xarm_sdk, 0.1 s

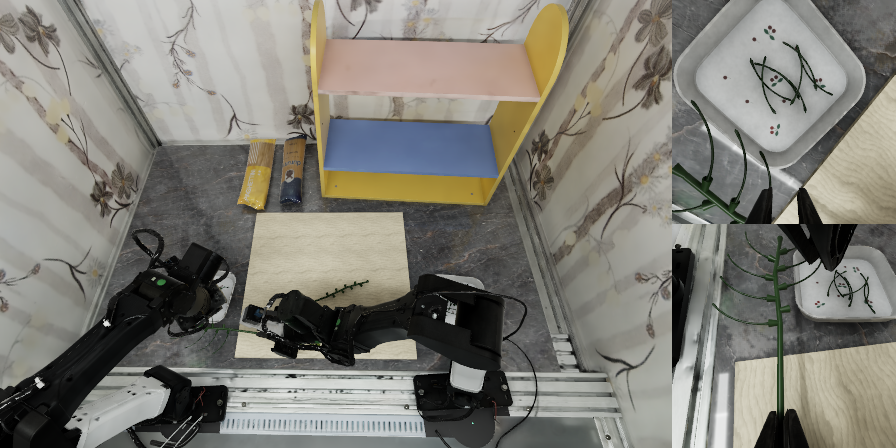R 132 125 62, 15 80 -57, 98 -18 1, 5. L 189 244 90, 27 5 -96, 56 -82 11, 16. Camera -123 -50 894, 54 0 -84, -4 -100 -3
right.set_servo_cartesian([132.2, 124.8, 62.4, 179.3, -54.9, 80.0])
right.set_gripper_position(40)
left.set_servo_cartesian([189.1, 243.6, 90.0, 173.3, -14.7, 35.9])
left.set_gripper_position(148)

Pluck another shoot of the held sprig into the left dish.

right.set_servo_cartesian([132.2, 124.8, 62.5, 179.3, -54.9, 80.0])
right.set_gripper_position(0)
left.set_servo_cartesian([185.6, 246.1, 87.1, 174.4, -14.5, 35.6])
left.set_gripper_position(149)
